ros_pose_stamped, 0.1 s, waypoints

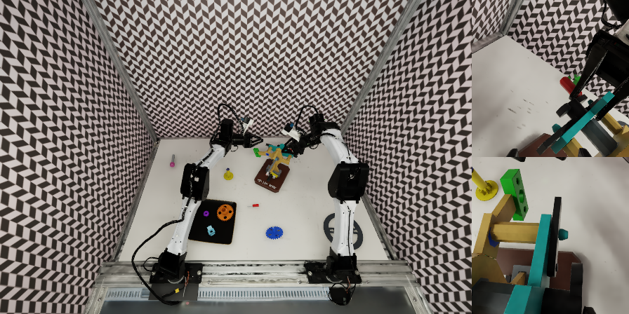R 511 -174 162, 21 72 -67, 90 -40 -15, 36. L 561 -51 175, 11 -98 -13, -82 -17 55, 38. Camera -120 56 881, 63 1 -78, 0 -100 -2
right_pose: {position: {x: 0.5114, y: -0.1744, z: 0.1619}, orientation: {x: -0.782, y: -0.471, z: -0.300, w: 0.277}}
right_gripper: {position: 0.0360}
left_pose: {position: {x: 0.5612, y: -0.0509, z: 0.1745}, orientation: {x: 0.682, y: -0.319, z: 0.344, w: 0.562}}
left_gripper: {position: 0.0375}

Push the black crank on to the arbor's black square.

right_pose: {position: {x: 0.5114, y: -0.1743, z: 0.1617}, orientation: {x: -0.780, y: -0.475, z: -0.303, w: 0.272}}
right_gripper: {position: 0.0355}
left_pose: {position: {x: 0.5611, y: -0.0509, z: 0.1747}, orientation: {x: 0.681, y: -0.319, z: 0.343, w: 0.563}}
left_gripper: {position: 0.0382}
